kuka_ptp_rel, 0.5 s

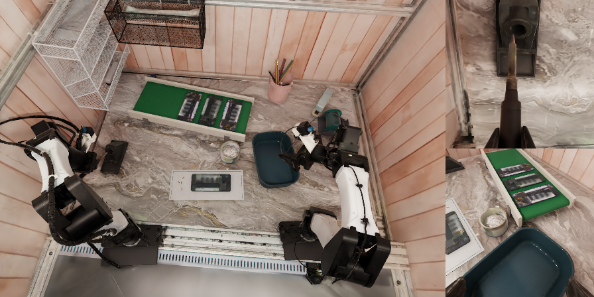R joints -16 55 39 -40 -52 -49, 247 -238 186, 55 67 -51, 77 -64 -2, 92. L joints 37 79 60 -63 8 44, 217 442 125, 18 -3 -98, -12 -99 1, 19. Camera -151 0 942, 46 -2 -89, -3 -100 0

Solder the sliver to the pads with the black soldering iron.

R: GRIP(93.4)
L: PTP_REL {A1 -1.93, A2 2.00, A3 -0.32, A4 2.55, A5 -0.20, A6 -1.90}
L: GRIP(0.0)
